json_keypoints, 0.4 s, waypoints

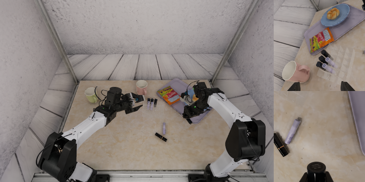R 320 -229 140, 10 29 -95, 38 -90 -23, 19. L 359 52 235, 53 -75 -40, -81 -30 -51, 50. Camera -135 61 887, 66 0 -75, 0 -100 0
{"right": {"points": [308.3, -263.2, 254.0, 312.8, -211.3, 144.1, 327.5, -246.5, 135.1]}, "left": {"points": [295.5, 142.3, 282.2, 330.3, 41.6, 216.9, 387.0, 62.4, 252.7]}}

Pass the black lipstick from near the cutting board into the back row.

{"right": {"points": [350.2, -226.6, 295.5, 338.7, -157.8, 197.3, 336.8, -175.1, 187.5]}, "left": {"points": [299.4, 139.6, 284.1, 333.7, 38.9, 218.3, 391.4, 60.6, 253.3]}}
